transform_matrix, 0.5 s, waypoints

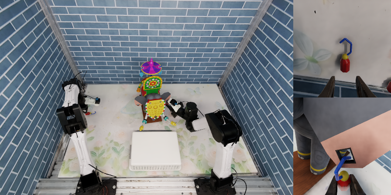R 475 -100 96, 72 67 -18, 68 -64 36, 19. L 452 468 58, 1 0 -100, -98 -20 -1, 35. Camera -123 63 882, 64 -2 -77, -1 -100 1
right matrix: -0.124 0.681 0.722 0.475 0.385 -0.637 0.667 -0.100 0.914 0.361 -0.184 0.096; gripper: 0.019
left matrix: 0.195 -0.981 0.005 0.452 -0.981 -0.195 0.004 0.468 -0.003 -0.006 -1.000 0.058; gripper: 0.035

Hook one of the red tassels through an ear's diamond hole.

right matrix: -0.122 0.688 0.715 0.470 0.397 -0.627 0.671 -0.100 0.910 0.365 -0.197 0.094; gripper: 0.007
left matrix: 0.196 -0.981 0.006 0.452 -0.981 -0.196 0.005 0.468 -0.003 -0.007 -1.000 0.058
